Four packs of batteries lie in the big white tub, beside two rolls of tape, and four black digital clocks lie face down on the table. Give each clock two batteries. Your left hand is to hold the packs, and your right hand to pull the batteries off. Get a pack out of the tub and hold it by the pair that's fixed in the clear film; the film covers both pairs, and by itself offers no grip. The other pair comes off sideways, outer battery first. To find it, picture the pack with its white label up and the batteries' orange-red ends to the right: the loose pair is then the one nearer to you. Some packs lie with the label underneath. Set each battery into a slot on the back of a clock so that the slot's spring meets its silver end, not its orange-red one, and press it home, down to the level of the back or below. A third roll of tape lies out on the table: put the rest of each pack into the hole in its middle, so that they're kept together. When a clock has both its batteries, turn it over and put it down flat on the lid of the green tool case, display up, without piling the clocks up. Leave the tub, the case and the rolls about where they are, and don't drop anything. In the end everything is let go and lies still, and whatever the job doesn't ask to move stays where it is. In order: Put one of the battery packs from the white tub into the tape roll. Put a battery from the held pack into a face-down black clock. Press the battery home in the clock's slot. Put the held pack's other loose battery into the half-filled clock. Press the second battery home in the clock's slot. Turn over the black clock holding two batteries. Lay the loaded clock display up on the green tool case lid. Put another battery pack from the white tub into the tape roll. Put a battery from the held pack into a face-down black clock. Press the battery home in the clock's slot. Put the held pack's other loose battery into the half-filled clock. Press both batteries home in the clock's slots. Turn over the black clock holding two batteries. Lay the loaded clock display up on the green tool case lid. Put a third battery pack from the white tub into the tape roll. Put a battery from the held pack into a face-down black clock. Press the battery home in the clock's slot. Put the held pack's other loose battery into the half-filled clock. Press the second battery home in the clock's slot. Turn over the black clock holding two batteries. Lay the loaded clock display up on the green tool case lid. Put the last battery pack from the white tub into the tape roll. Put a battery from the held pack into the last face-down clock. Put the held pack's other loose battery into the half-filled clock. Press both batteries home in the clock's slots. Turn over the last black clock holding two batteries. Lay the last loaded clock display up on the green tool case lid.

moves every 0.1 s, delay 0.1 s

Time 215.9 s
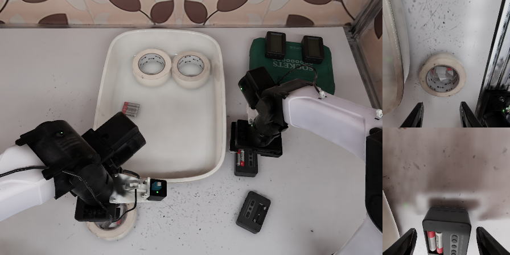C562 R539675328491600505599509493073 L466653291501600504501504400047

R501504499
hold
hold
hold
hold
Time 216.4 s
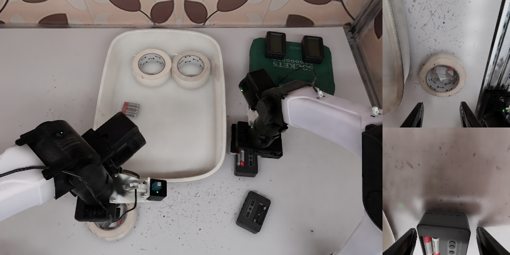C562 R540677328491600503599509494073 L466653291501600504501504400047

R500500500500501499460
R500500500500501499460
R500500500500501499475
R501500500500501499476
R501500500500501499476
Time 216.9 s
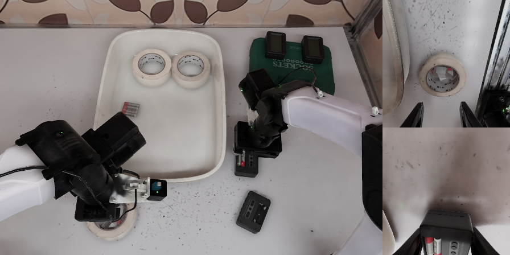C562 R540677328491600503599509494055 L466653291501600504501504400047

R501498498499501499490
R502495496498500499490
R502485494497501499490
R503475492496501499490
R499455499503509503490
R494436509512516507490
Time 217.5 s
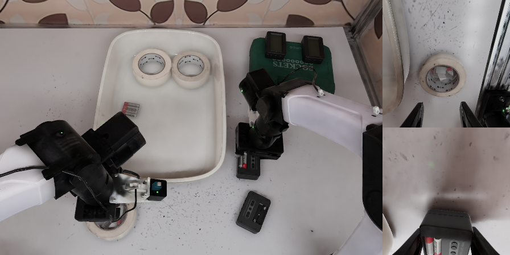C562 R540676326493600500599507493056 L466653291501600504501504400047

R487414516523525516490
R481400521531532524490
R476393521535536534490 L502493504504502497500
R472393520536537542490 L504487509507504494500
R466401518533531548490 L515469524520511484514
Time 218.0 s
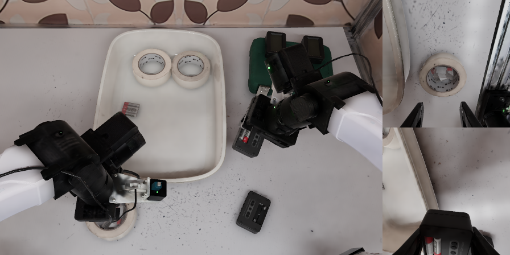C562 R538644330476591534587536467056 L466652291502600505500505400047

R461405521532524552490 L524455538532516476514
R454419523528515550490 L527444545545519470519
R449428523526508548490 L526440546552520469512
R448442522523503543490 L520450540552517474511
R450449519522500540490 L519455538551514478506
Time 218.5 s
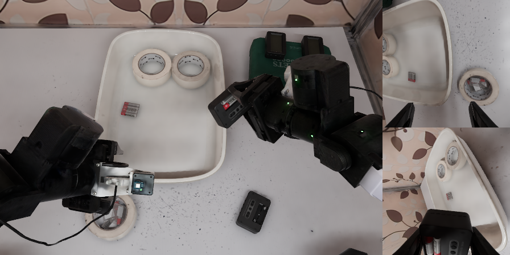C562 R525623333450558564546581464056 L472632301537582545491551414072

R453454518520499538490 L519458536548511482500
R454458517519497536490 L519456535546508483500
R456462515518496534490 L518454535544505484500
R457462513518495534490 L518454533542503485500
R460471506515494529490 L518461533536501487500
